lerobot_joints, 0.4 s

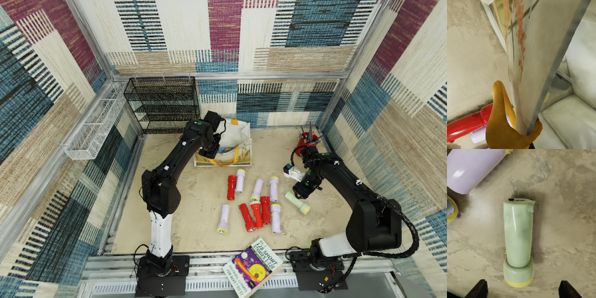R joints 4 84 64 -68 0 -36, 250 -290 106, 1 0 -100, 64 -77 1, 60. L joints -26 117 120 -72 0 -91, 421 97 196, 32 -15 -94, 84 -40 35, 4. Camera -117 58 880, 63 -1 -78, -3 -100 -2
{"right_j1.pos": 3.6, "right_j2.pos": 83.9, "right_j3.pos": 64.0, "right_j4.pos": -68.4, "right_j5.pos": 0.1, "right_j6.pos": -36.3, "right_grip.pos": 65, "left_j1.pos": -26.4, "left_j2.pos": 116.6, "left_j3.pos": 119.9, "left_j4.pos": -72.0, "left_j5.pos": -0.2, "left_j6.pos": -90.8, "left_grip.pos": 4}

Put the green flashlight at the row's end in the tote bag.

{"right_j1.pos": 3.5, "right_j2.pos": 82.3, "right_j3.pos": 63.1, "right_j4.pos": -70.1, "right_j5.pos": 0.2, "right_j6.pos": -36.4, "right_grip.pos": 66, "left_j1.pos": -26.4, "left_j2.pos": 116.6, "left_j3.pos": 119.9, "left_j4.pos": -72.0, "left_j5.pos": -0.2, "left_j6.pos": -90.8, "left_grip.pos": 0}
